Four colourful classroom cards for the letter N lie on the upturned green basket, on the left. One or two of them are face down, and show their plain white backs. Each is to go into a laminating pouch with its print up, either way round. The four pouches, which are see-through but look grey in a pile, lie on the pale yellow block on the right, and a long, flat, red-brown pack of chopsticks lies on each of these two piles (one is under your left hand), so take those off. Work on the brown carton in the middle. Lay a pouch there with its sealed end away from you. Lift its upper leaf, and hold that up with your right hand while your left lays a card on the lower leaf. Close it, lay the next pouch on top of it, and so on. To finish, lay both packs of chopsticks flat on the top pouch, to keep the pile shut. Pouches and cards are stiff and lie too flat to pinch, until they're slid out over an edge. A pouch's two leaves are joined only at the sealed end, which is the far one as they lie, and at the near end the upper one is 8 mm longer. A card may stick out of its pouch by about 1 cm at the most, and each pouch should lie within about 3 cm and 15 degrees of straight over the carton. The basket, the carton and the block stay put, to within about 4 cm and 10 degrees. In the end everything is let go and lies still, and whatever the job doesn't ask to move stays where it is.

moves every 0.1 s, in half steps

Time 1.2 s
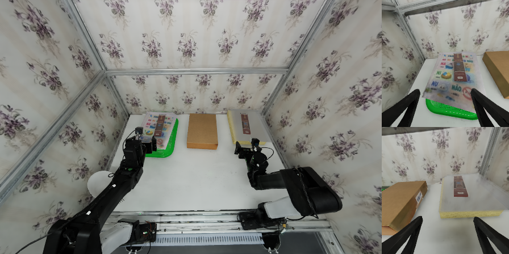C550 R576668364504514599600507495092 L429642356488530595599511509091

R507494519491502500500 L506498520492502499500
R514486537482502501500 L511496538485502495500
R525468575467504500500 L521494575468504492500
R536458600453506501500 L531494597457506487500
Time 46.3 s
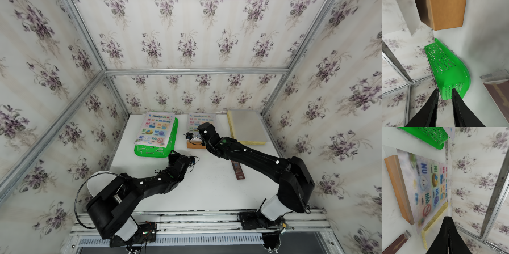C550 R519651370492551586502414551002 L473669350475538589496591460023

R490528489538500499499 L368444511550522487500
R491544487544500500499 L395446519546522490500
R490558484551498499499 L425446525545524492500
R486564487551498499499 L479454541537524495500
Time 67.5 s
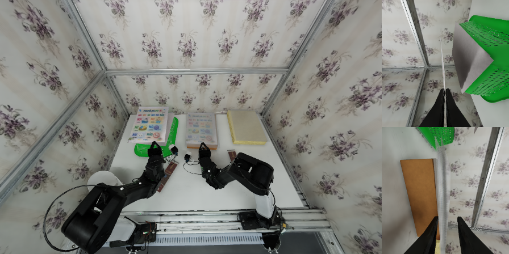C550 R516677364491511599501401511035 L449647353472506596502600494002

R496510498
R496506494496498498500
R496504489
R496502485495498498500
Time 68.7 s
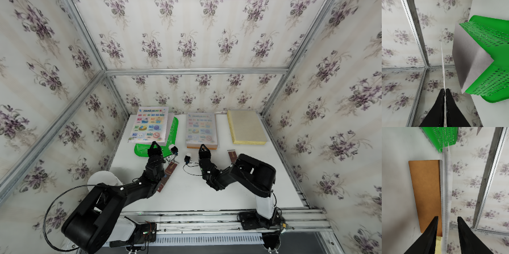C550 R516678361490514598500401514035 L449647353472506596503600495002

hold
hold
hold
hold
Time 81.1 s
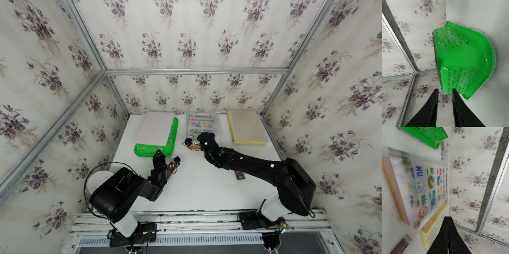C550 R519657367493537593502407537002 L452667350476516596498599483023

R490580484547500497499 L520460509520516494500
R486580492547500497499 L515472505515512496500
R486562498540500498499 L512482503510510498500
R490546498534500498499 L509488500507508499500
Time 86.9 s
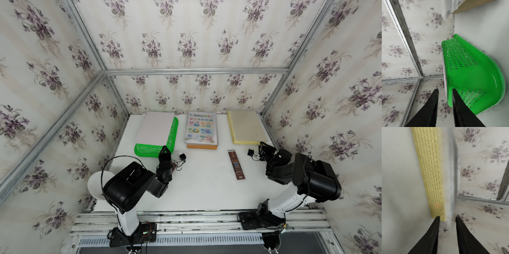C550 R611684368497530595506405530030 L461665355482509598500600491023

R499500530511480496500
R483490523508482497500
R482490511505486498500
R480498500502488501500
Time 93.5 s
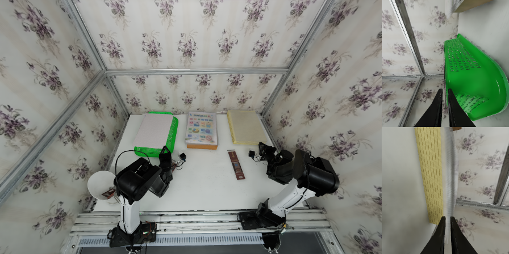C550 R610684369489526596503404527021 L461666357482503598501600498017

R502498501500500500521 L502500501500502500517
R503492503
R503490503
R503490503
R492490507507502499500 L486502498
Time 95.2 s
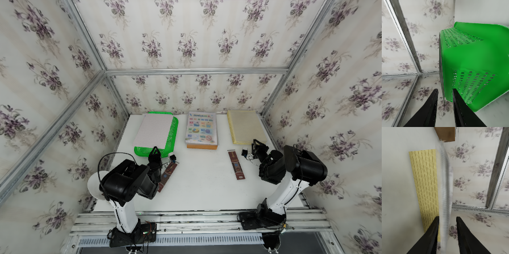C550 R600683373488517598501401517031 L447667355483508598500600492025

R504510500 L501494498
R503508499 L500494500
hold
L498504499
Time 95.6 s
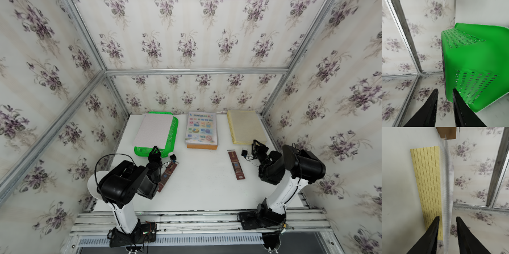C550 R601684373490516598502401516031 L447666355484508598500600492025

hold
hold
hold
hold
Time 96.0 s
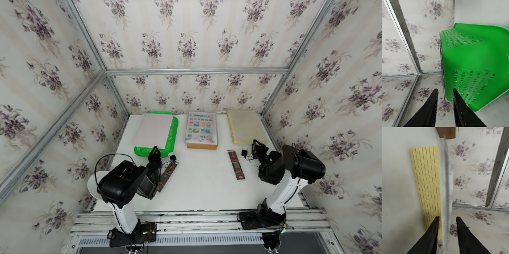C550 R601684373490516598502401516031 L447667355484508598500600492025

R499502502497500501468 L498498499502500501475
R499502502497500501468 L498498499502500501475
R500502500497500501487 L498498499503500499491
R500502500497500501493
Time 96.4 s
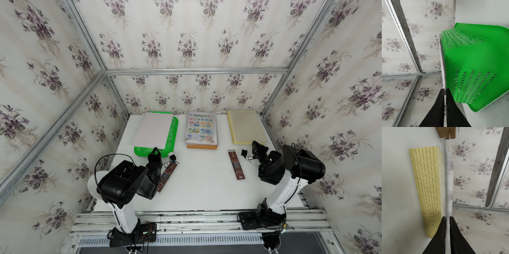C550 R601684373490516598502401516008 L447666354484508598500600492002

R500502500497500501493
R500502500497500501493
hold
hold
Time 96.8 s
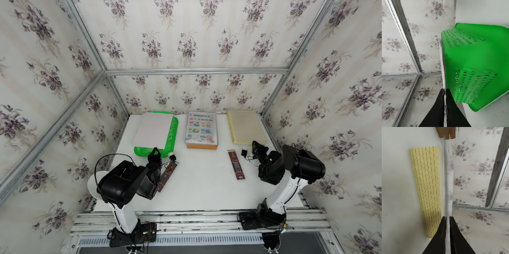C550 R601684373490516598502401516008 L447666354484507598500600493002

hold
hold
hold
R500504500
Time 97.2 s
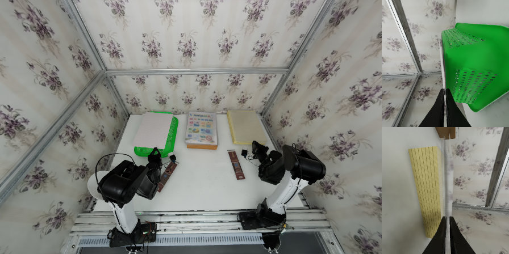C550 R601683373490516598502401516008 L447666354484507598501600493002

R500504500
hold
hold
R500504500
R500504500
R500504500
R500504500
R498504499
hold
hold
R499504497
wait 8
R499490497502500501493 L502482501
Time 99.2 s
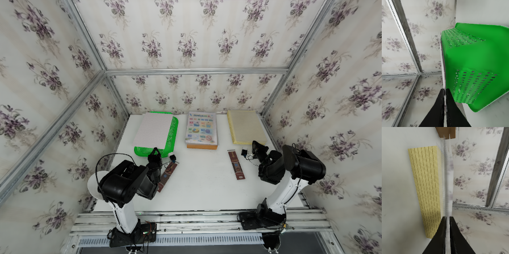C550 R601683373490516598502401516008 L447666354484507598501600493002

R500476496 L501464498
R497446492506498501493 L501444498
R495420491509498500493 L501432498504500500499
R475394487514500498493 L504416500504500491499
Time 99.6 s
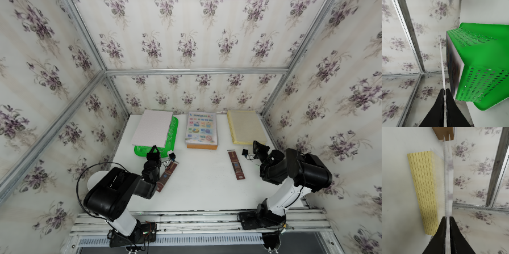C550 R600681371490519598504402519008 L447660354484506598501600494002

R458374486520500496493 L507404503504500482499
R411392479520500496493 L508384506505502465499
R379420476515502496493 L506380505504506451499
R357450471510506498493 L502402501499512429499
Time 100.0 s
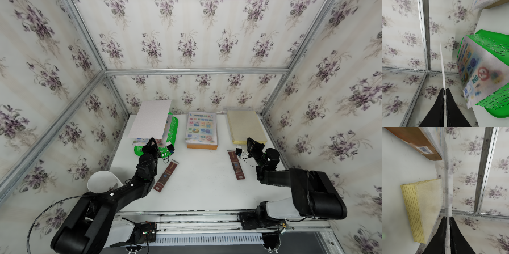C550 R580667366482515597501401515008 L447638354486502599518598501002

R361454472510514498493 L497422497495516414499
R372446482513522499493 L498434495494520401499
R380442490517526501493 L501432492498522394499
R381444506520528505493 L506442492497520389499
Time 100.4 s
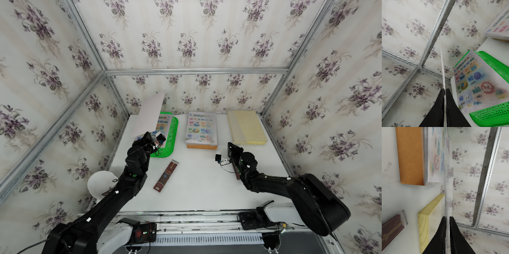C550 R551668360479520596494402519008 L441627354494506600560580499002

R376442521525528509493 L510450492496518386499
R370444529524528511493 L514464493497516385499
R364440529526526516493 L511470494495512384499
R383442526529524519493 L510470493497510385499
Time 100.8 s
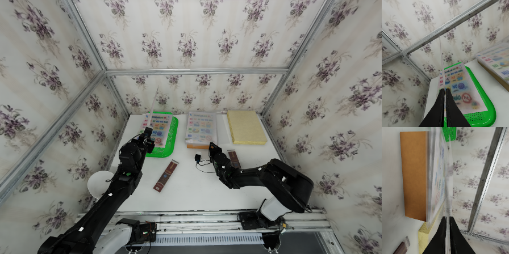C550 R529669361483519597490402518008 L439626354502511599590543494002

R402458522524520520493 L509460495500508384499
R452486518520518520493 L510454493502508383499
R484498517519516522493 L510452493504506383499
R500482515520512524493 L510462492502506384499
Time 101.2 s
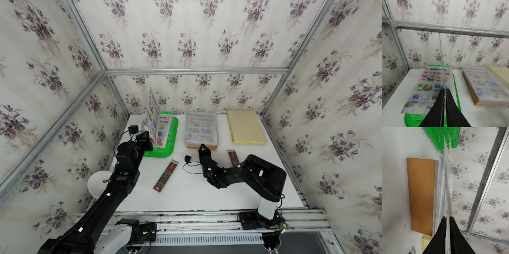C550 R516674362488517598490402515008 L437630354509513599598482493002

R501466513521510522493 L513468491500506384499
R499458513518506519493 L514484489497508385499
R499456513517506516493 L517500486495508386499
R499456513517504516493 L519516487490510386499
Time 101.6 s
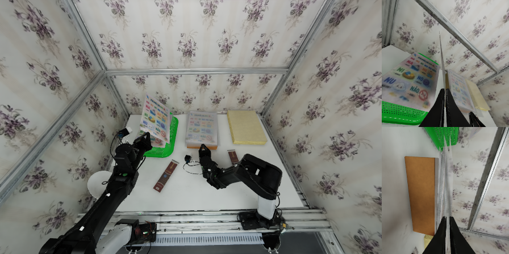C550 R516675362490515598492401514008 L438635353517512598573432496002

R497456512517504516493 L521518488489510388499
R495458511515502516493 L519518491489510388499
R494460508513502515493 L522516490491510388499
R497464507511500514493 L519504491495508404499
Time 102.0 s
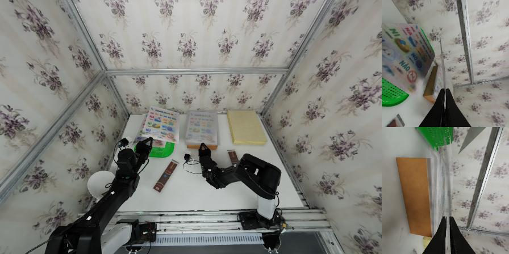C550 R516672363490511599496401511008 L442647351525513596528404506002

R498474505508500510493 L517492492501508419499
R501484503504500506493 L511472496509506447499
R501492503 L508464497511504470499
L506462496513502486499
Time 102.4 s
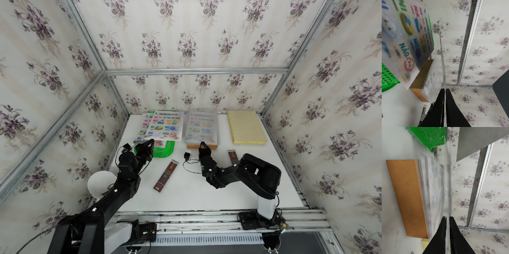C550 R516670364490508599499400508008 L444650351529509595502400509002

L504466495513502495499
L503470497512502497499
L503472497512500499499
L502478496511500500499
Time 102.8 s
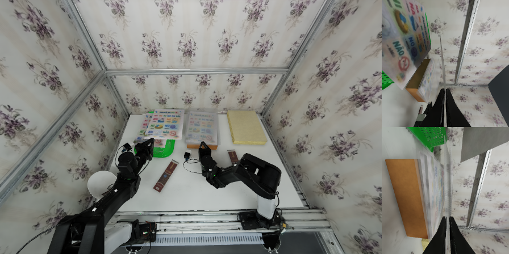C550 R516670364490508599499400508008 L445647351529505595498400506002

L502484496508500501499
L502490496
L501494498
hold
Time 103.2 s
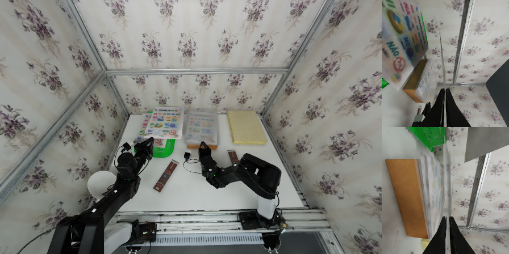C550 R516670364490508599499400508008 L445645351530502596498400503002

hold
hold
hold
hold
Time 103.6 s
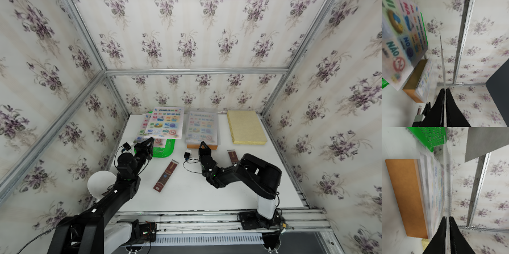C550 R516670364490508599499400508008 L445645351530502596498400503002

hold
hold
hold
hold
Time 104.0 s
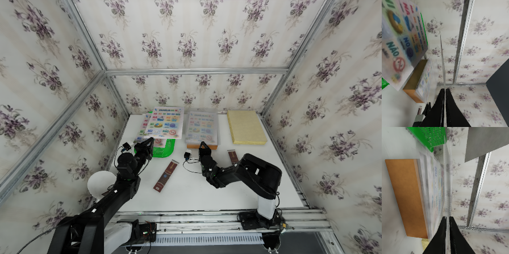C550 R516670364490508599499400508008 L445645351530502596499400503002

hold
R500514500
R500526500496500500493
R500540500493500501493
R500554500491500500493
R500554500490500498493
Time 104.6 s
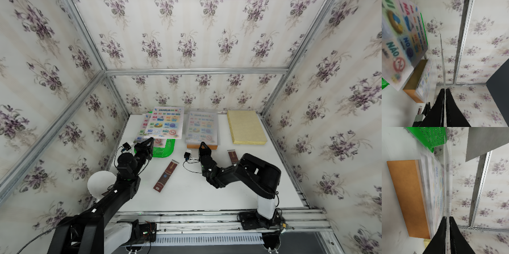C550 R516672364490509599501400510008 L445645351530502596499400503002

R500546500493500497493
R501532498495500496529
R501528498495500496529
R501528498495500496521
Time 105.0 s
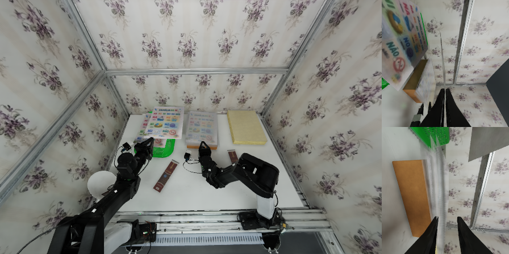C550 R516673364490510599501401511035 L445645351530502596499400503002

R501528498495500496500
R500524500495500496500
R500516500
R499506493
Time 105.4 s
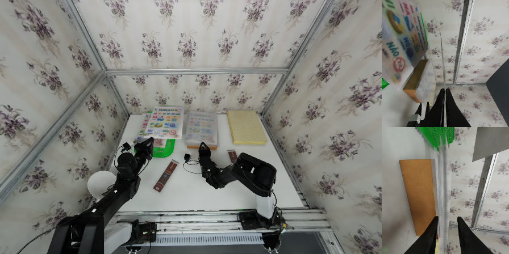C550 R516676364491512599500401512035 L445645351530502596499400503002

R499502488
R498502484496500498500
R499500482
R501500483
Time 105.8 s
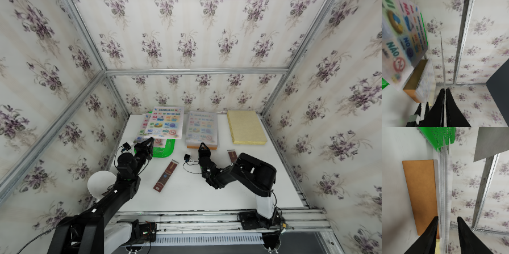C550 R515677363490514599500401514035 L445645351530502596499400503002

R502496486
R507492490
R509490491
R509490491
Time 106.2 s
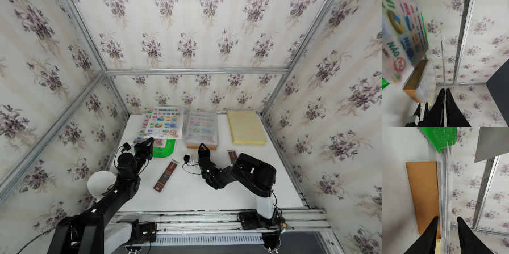C550 R515678362490514598499401514035 L445645351530502596499400503002

R507490490
R506490492
R502490495
R503494497
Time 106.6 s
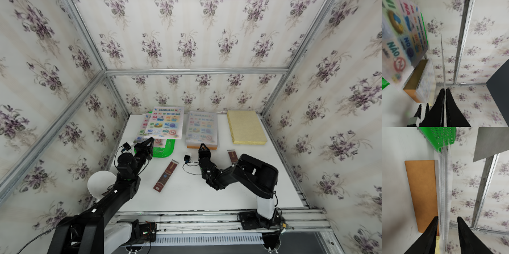C550 R516676361491514599500401514035 L445646351530502596499400503002

hold
hold
hold
hold
hold
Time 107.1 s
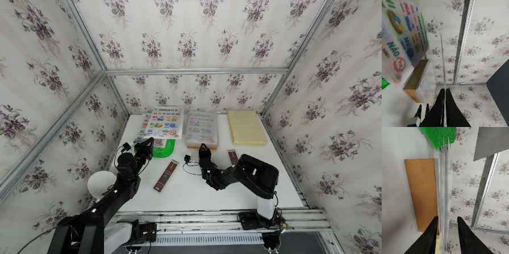C550 R516676361491514599499401514035 L445646351530502596499400503002

R498500499498498499465
R498500499500498500465
R497500501500498500485
hold
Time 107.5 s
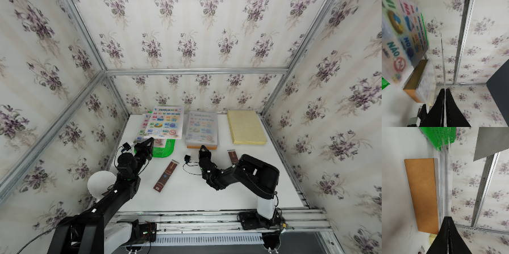C550 R516676361491514599499401514002 L445646351530502596499400503002

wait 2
R497486501
R499470502504498502498
R500440509495500502498 L503502503496494500499
R502414514484500502498 L504504506494490499499
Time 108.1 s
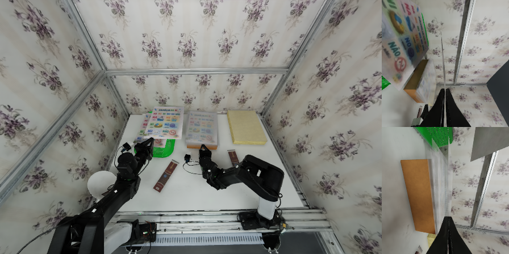C550 R516671361490515598500401515002 L445646351529504596499400504002

R503394528473500501498 L507506508492486499499
R508390541462500501498 L504500511492482499499
R514414548451500496498 L528508491496482498499
R516442547441498491498 L553518471501484498499
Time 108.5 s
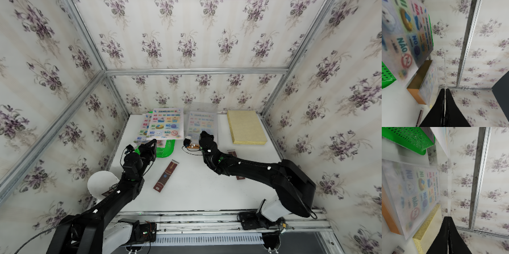C550 R515647368490524597507403525002 L450650350525509596500400509001

R514456542439496490498 L580534453503488499499
R516462533439496490498 L582540449505486498499
R514482526441496489498 L587524471511490494499
R510504522443496490498 L591518493514494493499
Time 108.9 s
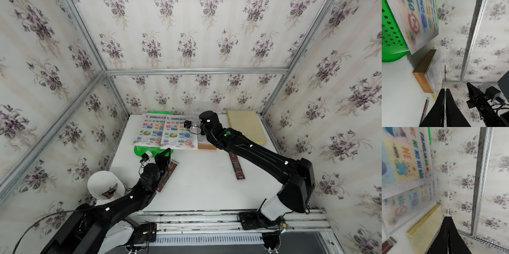C550 R517631376489543590508410544002 L469659342528511595502401511001

R507534508455496488499 L598516507514500493499
R506544496467498490499 L607508511515504491499
R502542490479498493499 L611496522518506490499
R499526497486500496499 L609490530520504489499
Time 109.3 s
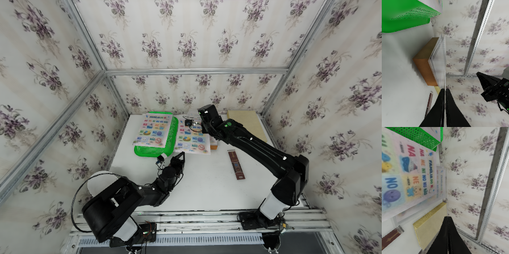C550 R518634375490555583504417556002 L485667342534511594505401510001

R498516504492500499499 L597486544521500488499
R497512507 L586488552518496489499
R498510505 L554494560516494490499
R498508504 L529500561512494492499
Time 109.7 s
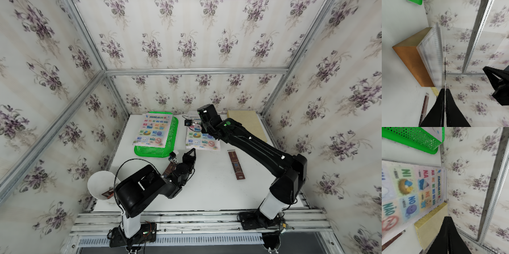C550 R517635375490557581504418558002 L501670350536504593501400504001

R501508503 L510512561511496496499
R502508501 L502516564511496496499
R503508499 L498508548508498497499
R503508499 L504496526508502497499
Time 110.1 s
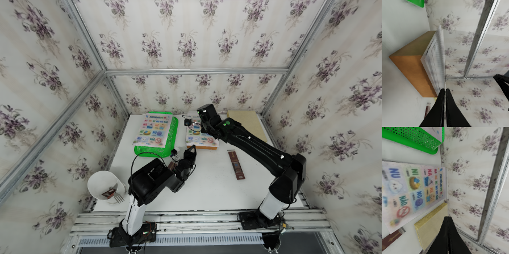C550 R517635375490557581504419558002 L500675358532503595501400503001

R503506499 L507484508508504497499
R503506499 L508482506506504496499
R503506499 L506486507506502496499
R503506499 L506486507506502496499
